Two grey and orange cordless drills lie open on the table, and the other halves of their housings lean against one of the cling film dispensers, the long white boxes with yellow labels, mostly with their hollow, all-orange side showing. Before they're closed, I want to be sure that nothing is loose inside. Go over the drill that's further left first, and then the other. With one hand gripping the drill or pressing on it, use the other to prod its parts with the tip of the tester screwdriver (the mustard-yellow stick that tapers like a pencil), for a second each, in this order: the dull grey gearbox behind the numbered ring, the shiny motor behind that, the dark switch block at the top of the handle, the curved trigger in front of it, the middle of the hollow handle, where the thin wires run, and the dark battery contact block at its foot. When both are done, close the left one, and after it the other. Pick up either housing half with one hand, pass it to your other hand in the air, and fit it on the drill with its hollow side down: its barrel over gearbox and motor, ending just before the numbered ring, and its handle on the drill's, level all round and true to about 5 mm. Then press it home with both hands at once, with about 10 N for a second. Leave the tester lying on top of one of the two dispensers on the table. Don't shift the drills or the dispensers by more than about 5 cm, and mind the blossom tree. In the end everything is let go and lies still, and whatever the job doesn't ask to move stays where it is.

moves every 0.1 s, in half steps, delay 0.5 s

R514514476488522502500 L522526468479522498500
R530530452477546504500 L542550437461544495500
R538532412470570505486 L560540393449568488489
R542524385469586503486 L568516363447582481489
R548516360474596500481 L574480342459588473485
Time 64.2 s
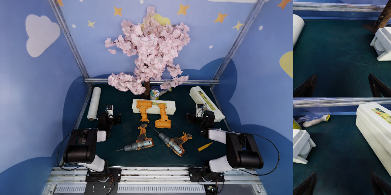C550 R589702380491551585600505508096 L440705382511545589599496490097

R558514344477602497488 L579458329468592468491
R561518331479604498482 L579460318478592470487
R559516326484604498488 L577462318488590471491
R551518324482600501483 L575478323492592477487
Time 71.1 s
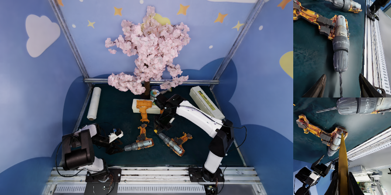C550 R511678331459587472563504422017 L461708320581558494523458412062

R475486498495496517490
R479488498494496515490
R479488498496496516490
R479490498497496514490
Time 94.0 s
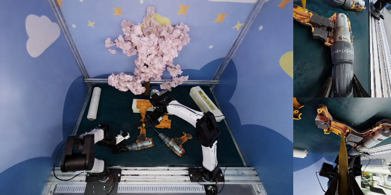C550 R495690348438573473549510414017 L470715320580560494524459412036

R498508510506500500490
R498504510506500500490
R498502510506500500490
R499502508
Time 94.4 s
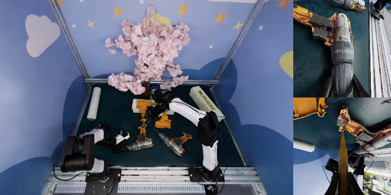C550 R496687354434572480548520415017 L470715320580560494524459412036

R499502508
R500502506
R500502504
hold
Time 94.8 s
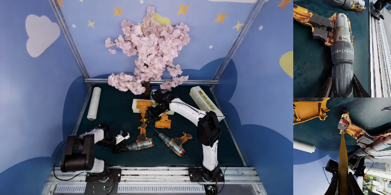C550 R497688355434572480548521415017 L470715320580560494524459412036

hold
hold
hold
R499504504
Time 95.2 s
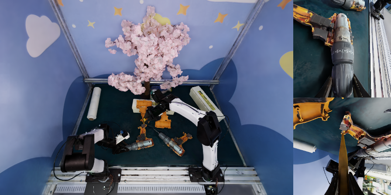C550 R496688356434573482548523416017 L470715320580560494524459412036

R498508506
R499512504
R499518504
R502524501497500497490
R505528498495500496490
R505528498494500493490
R505532498492502493490
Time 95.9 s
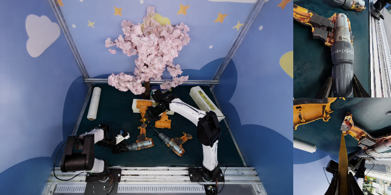C550 R496688356433573482548524416017 L470715320580560494524459412036

R503530499494500493490
R503530497492500493490
R501530496491500494490
R501528496491500494490
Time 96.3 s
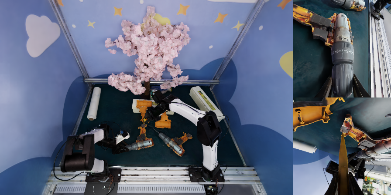C550 R497690356434573482549524416017 L470715320580560494524459412036

R501528496491500494490
R501528496491500494490
R501528496491500494490
R501526496493500495490
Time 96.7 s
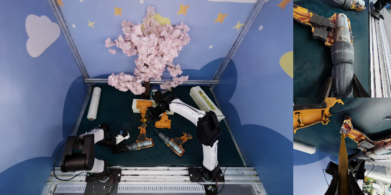C550 R497690356434573483549524416017 L470715320580560494524459412036

R501524498493500495490
R501524498495500496490
R501522498495500496490
R501522496496502494490
R503522499498502495490
R503520497498502495490
R503520497499502493490
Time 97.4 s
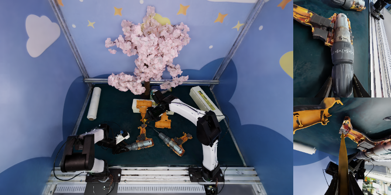C550 R497690356434573482549523416017 L470715320580560494524459412036

R503522497497502492490
R503522497497502492490
R503520497499502493490
R505520498499502493490
R505520498499502493490
R503512499500502496490
R500506500501500498490
R498498499
R498490499502500501490
R501480498501500498490 L500500500500500500523
R502472494 L500500500500500500523
R501456496 L498500495497502501519
R501440498504500501490 L492506488497502507500
R516438487505500504490 L483498478494506509507
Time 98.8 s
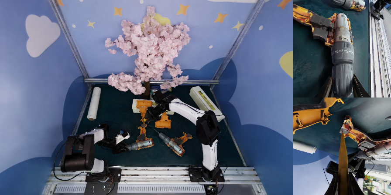C550 R497690357433572481548523415017 L470715320580560494524459412036

R529438475510500508490 L475490471493508508505
R565440446508504507490 L454472480493506508508
R593428423509506510490 L437460492494504509505
R614416414509512514490 L461462510498512510500
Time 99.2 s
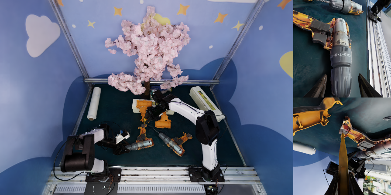C550 R497690357435573480549520415017 L471713320582556495522460411060

R618408416510514517490 L498472516496524511500
R614416414511516520490 L550472520501548513500
R612428409511514522490 L577466533509558514500
R604450402513512522490 L602468541524564516495
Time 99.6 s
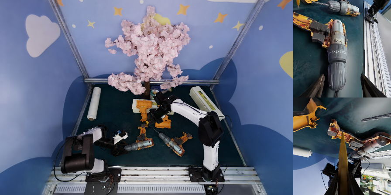C550 R501691352437575477549515414017 L469710319583555494521459411068

R596464401514510523490 L611476545532562517495
R568474417515506521490 L617496547541558516495
R546478439515504517490 L618514556550554516500
R517476464511500515490 L613536563549554511500
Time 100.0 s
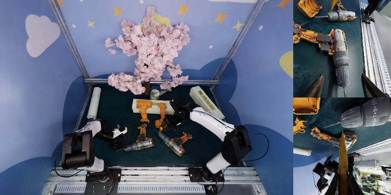C550 R525685337435574484539515409017 L470701326582556488508467406070

R503474482512498513490 L612548569546554510500
R494472489510498513490 L605568572540552507500
R492470493512498513490 L597580565534548507500
R492470493512498513490 L571578550527536509500
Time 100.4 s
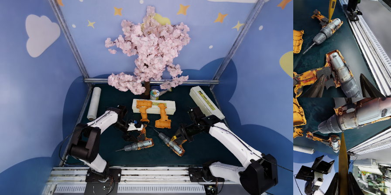C550 R542684323431572492530519407017 L492694331574559468470486406064

R494468493512498513490 L547570538520524510500
R493472495511498511490 L516548526514512512500
R496482499506498507490 L501534520510506513500
R497492501 L491526516509502514500
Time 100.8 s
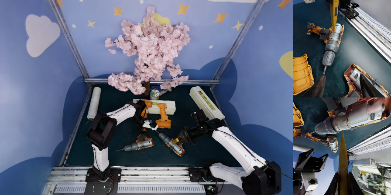C550 R544685320430571493529520406017 L513698339565564458443504418064

L488526514507500516500
L486528514507498516500
L486530514506498517500
L489526511505498515500
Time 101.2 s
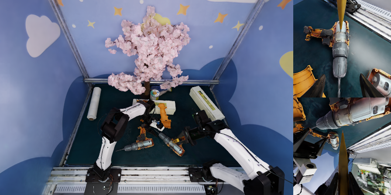C550 R543682319427568495529524407017 L522705342560565454433511427064

L492520510504498512500
L493512506503498508500
L497504503
hold
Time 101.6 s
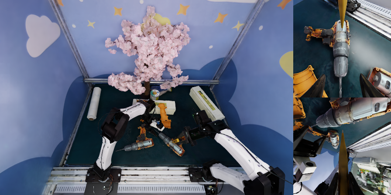C550 R543681319426568495529525408017 L522706343560566455432511428064

hold
hold
hold
hold
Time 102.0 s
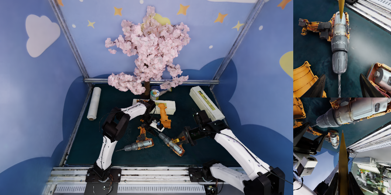C550 R543681319426568495529525408017 L521709344556570456431509428064

hold
hold
hold
hold
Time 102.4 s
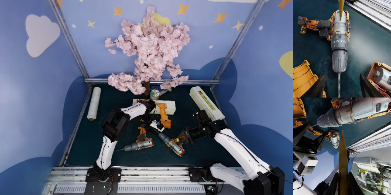C550 R543681319426568495529526408017 L521709344555571456432508427064

hold
R506504502 L520506499501498496500
R510508506502498501490 L537516500504494495500
R509516504 L542524491504494495500
R505522498500500500490 L539530483
R501518492 L530528484501498498500
R500516489 L524524488501500498500
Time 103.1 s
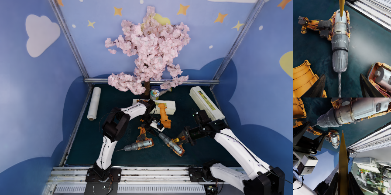C550 R543681319426568495529526408017 L521709345556571457432509427064

R500510494 L516518493498500499500
R500510494 L506516491
R500510494 L500516494
R500510494 L498514495
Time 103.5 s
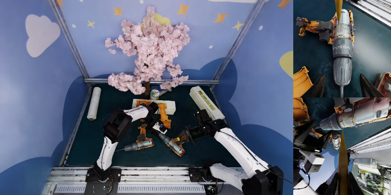C550 R544682321427568496529526408017 L526713342557571458433511426064

R500508494 L500512496
R500502496 L500512496
L500512496497500503494
L500512496497500503494
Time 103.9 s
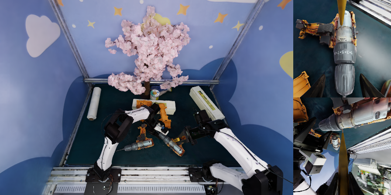C550 R544683321427568496529526408017 L528714341558571459433512426064

L500512496497500503494
L500512496
L501506498497502501494
L501502498500502500495
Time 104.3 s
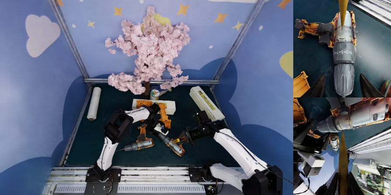C550 R545684320427568496529525408017 L528714341558571459433512426064

L503500499501502498492
L502496501501500498494
L502496501501500498479
L502496501501500498482
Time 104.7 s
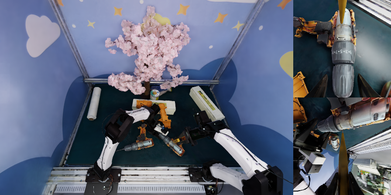C550 R545684320427568496529526408017 L528715341557571458433510426056

L502496501501500498491
L502496501501500498493
L502496501501500498493
L502496501501500498493
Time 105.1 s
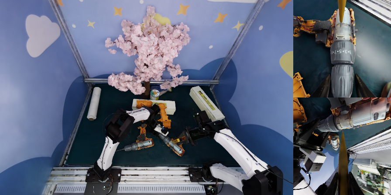C550 R544684320427568496529526408017 L528716340557571458433509426042

L502496501
L502496501
L502496501
L502496501
L502496501
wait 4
R497508501
R497516503 L500496500
R499518502
R499516502
R502514501499500497490
R502512501
R504512500497500497490
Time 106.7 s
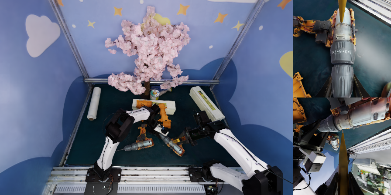C550 R544684320427568496529525408017 L528716340557571458433509426036

R504512500
R505514498496500494490
R503516497496500494490
R505518498496500494490
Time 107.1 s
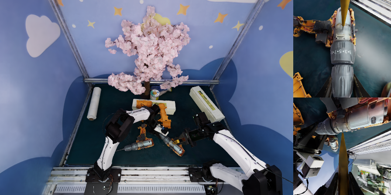C550 R545687320427568495529525407017 L528716340557571458433509426036

R506518500496500494490
R504516500496500494490
R504514500
R504514500497500497490
R504512501
R502508501
R500506500499498497490
R500502500
R500496500500500500490
R504486491496496499490
R507476481493494495490
R529472471486494492490
R546472467480494492490
R545492479481498493490
R531508487483498495490
R514508491490496498490
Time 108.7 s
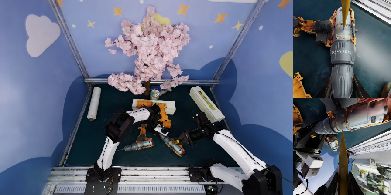C550 R545686319427568494529523407017 L528716340557571458433509426036

R507502494
R504500495
R502500494
R501500496
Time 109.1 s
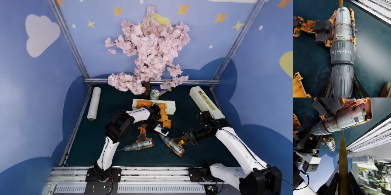C550 R550684317429569490528515405017 L528716340557571458433509426036

R501500496
hold
hold
hold
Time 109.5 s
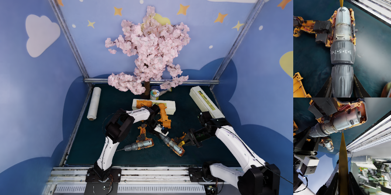C550 R551684316429569488529513405017 L528716340557571458433509426036

R499496502
R501496503
R501496503
R499502504
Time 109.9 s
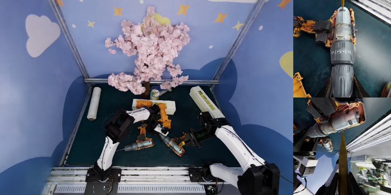C550 R551685315429569486530512405017 L528716340557571458433509426036

R499510502504500500490
R500514500
R501518498501500498490
R502522494
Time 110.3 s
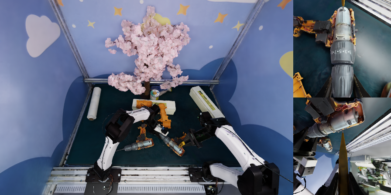C550 R552685315429569486530511405017 L528716340557571458433509426036

R505522493498500495490
R505522493498500495490
R505520493499500493490
R507522494499500493490
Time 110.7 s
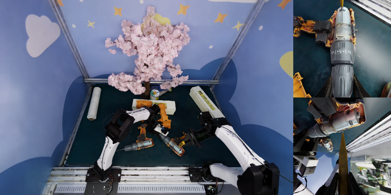C550 R552685316429569487530512405017 L528716340557571458433509426036

R507522494497500492490
R509522495497500492490
R509522495497500492490
R506520496499500493490
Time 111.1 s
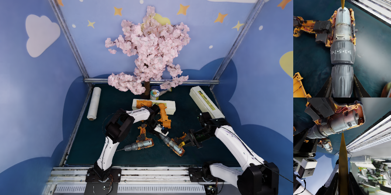C550 R552686315429569486530511405017 L528716340557571458433509426036

R504518495498500495490
R504516495
R503514497
R501510496499500497490
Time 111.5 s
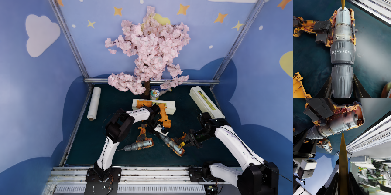C550 R552686315430569486530511405017 L528716340557571458433509426036

R501508498
R501502498500500500490
R500496496
R500484494
R499472491502496501490
R511470520506494500490
R523476546509492499490
R532500565506496500490
R536522566504498500490
R526534536501498498490
R515534517499498497490
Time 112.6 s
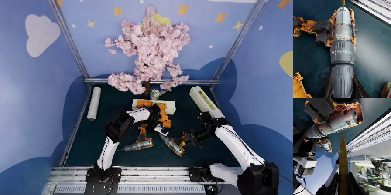C550 R552684315430569485531511405017 L528716340557571458433509426036

R507524503
R504518500
R506516496
R504516495
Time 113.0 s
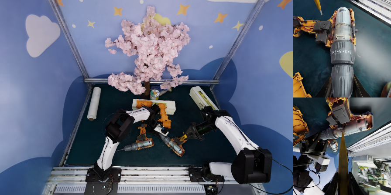C550 R556683325429569487529513405017 L528716340557571458433509426036

R505516493
R505516493
R504514495
R503510497
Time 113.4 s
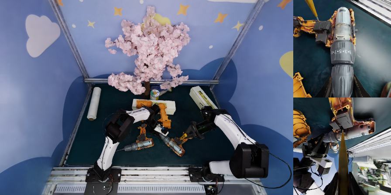C550 R557685327428568487530513405017 L528716340557571458433509426036

R503506499
hold
hold
hold
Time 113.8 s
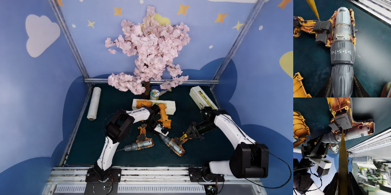C550 R557686327428569486530513405017 L528716340557571458433509426036

hold
R499504502
R501510503502500501490
R501514503
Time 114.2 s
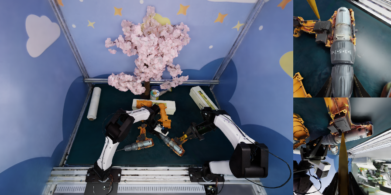C550 R558687327429569486530512406017 L528716340557571458433509426036

R502514501500500500490
R504512501499500497490
R504512500
R504514500498500495490
R507514499
R507516499498500495490
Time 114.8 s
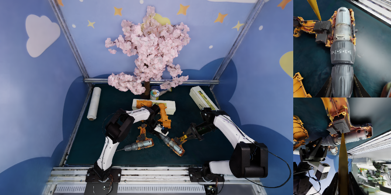C550 R558689327430570486530512406017 L528716340557571458433510426036

R508518497496500494490
R508520497497498492490
R508520497497498492490
R506518496496498494490
R505516498
R503514497497500497490
R503512497
R503508499
R501506498499500497490
R501500498498500499490
R500496496
R499482502498502499490
R500470506498504499490
R480470529500504500490
R458474550504504500490
R458494539502502501490
R466508525499500502490
R483506515
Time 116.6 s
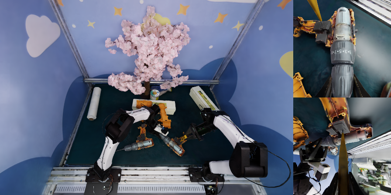C550 R558689327429569486530512405017 L528716340557571458433509426036

R488500508
R491496505
R490496503
R491496501
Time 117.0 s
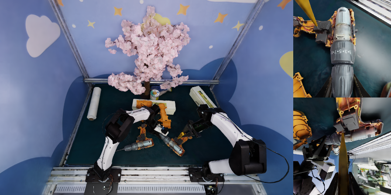C550 R554687331430570486531512406017 L528716340557571458433509426036

R491496501
R493496501
R496496500
R496496500
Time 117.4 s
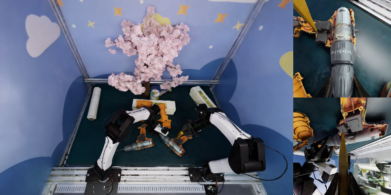C550 R553688332430570487530512405017 L528716340557571458433509426036

R496496500
R497496501
hold
hold
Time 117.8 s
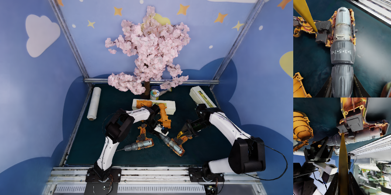C550 R553688332430570486530512405017 L528716340557571458433509426036

hold
R497502501
R495508502503500499490
R496512500
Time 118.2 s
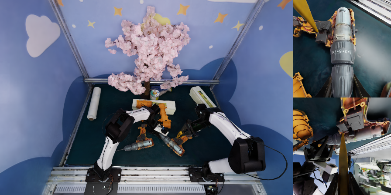C550 R552688332429569486530511405017 L528716340557571458433509426036

R499516497
R505518493499500497490
R507516494498500495490
R507514494498500495490
R507514494498500495490
R507516494496500494490
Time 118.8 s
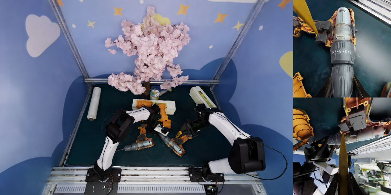C550 R551689333429569487530512405017 L528716340557571458433509426036

R509518493497500492490
R509520493497500492490
R509522493495500491490
R507520492496500494490
R507516494496500494490
R507516494496500494490
R507514494
R504510495497500497490
R504508495
R502502494498500499490
R501496492
R503484488498498499490
R505470483499494497490
R535470488501492498490
R564474496507488499490
R589494503507492499490
R595510504505494498490
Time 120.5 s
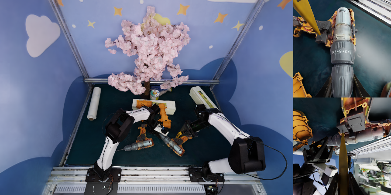C550 R551690332429569486530512405017 L528716340557571458433509426036

R569524495500494496490
R542528491497496497490
R520520489498494495490
R512514486497496497490
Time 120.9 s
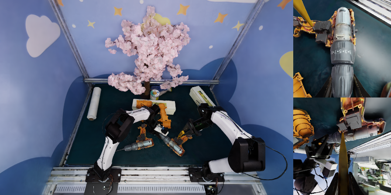C550 R556686333428569487530513405017 L528716340557571458433509426036

R510512487498496495490
R510510487498496495490
R509510488498496495490
R509510488498496495490
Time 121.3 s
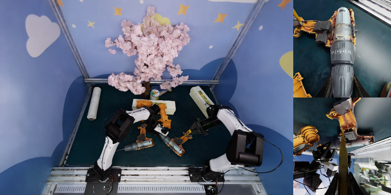C550 R566688335428568489527514405017 L528716340557571458433509426036

R508508490
R506504491
R504502495
R502500494
